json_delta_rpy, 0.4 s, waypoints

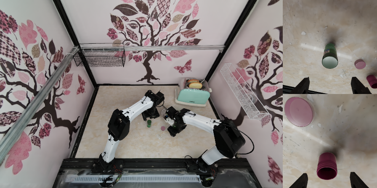R 209 -163 49, -3 -2 -100, 56 -83 0, 64. L 285 21 123, -1 2 -100, 28 -96 -2, 64. Camera -124 72 885, 65 1 -76, 0 -100 -2

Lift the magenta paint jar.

{"right": {"position": {"x": 0.1, "y": 1.5, "z": -13.9}, "rotation": {"roll": 0.4, "pitch": -0.7, "yaw": -0.2}}, "left": {"rotation": {"roll": -0.1, "pitch": -0.1, "yaw": 0.0}}}
